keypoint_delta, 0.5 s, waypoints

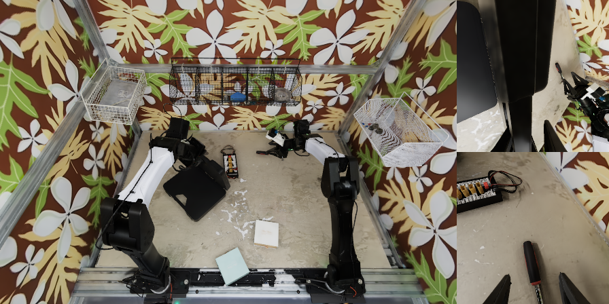R 208 816 684, -69 62 36, 36 -12 92, 53. L -97 674 523, 45 78 44, 56 -63 55, 31. Camera 883, 0 78 63, 100 0 0

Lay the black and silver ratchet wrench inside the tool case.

R499553502504498517507499503 L500500500498502498503496503
